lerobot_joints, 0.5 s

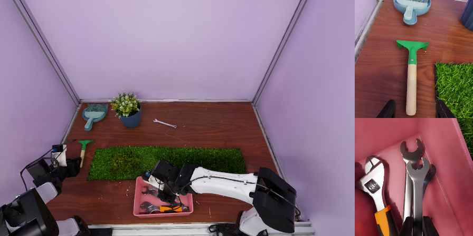R joints 62 89 55 -35 -2 -4, 152 -1 77, 14 32 -94, 92 -40 0, 11. L joints 36 76 21 15 31 16, 304 419 78, 84 -3 -54, 3 -99 10, 46. Camera -108 -41 859, 64 -3 -76, -3 -100 1
{"right_j1.pos": 62.1, "right_j2.pos": 88.6, "right_j3.pos": 55.2, "right_j4.pos": -34.6, "right_j5.pos": -1.9, "right_j6.pos": -3.7, "right_grip.pos": 11, "left_j1.pos": 35.9, "left_j2.pos": 75.9, "left_j3.pos": 21.4, "left_j4.pos": 14.7, "left_j5.pos": 30.7, "left_j6.pos": 16.2, "left_grip.pos": 50}

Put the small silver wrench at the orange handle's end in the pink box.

{"right_j1.pos": 61.1, "right_j2.pos": 91.6, "right_j3.pos": 50.1, "right_j4.pos": -26.3, "right_j5.pos": -2.8, "right_j6.pos": -5.6, "right_grip.pos": 0, "left_j1.pos": 35.9, "left_j2.pos": 75.9, "left_j3.pos": 21.4, "left_j4.pos": 14.7, "left_j5.pos": 30.7, "left_j6.pos": 16.2, "left_grip.pos": 50}
